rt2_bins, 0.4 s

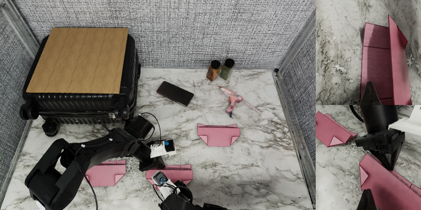R 170 -11 71, 60 50 -62, 67 -74 5, 0. L 260 -9 22, -20 -65 -74, -96 -3 28, 0. Camera 2 -10 862, 53 2 -85, 2 -100 -1

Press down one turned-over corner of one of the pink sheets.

0 138 143 115 129 128 128 255 127 131 124 128 128 128 255
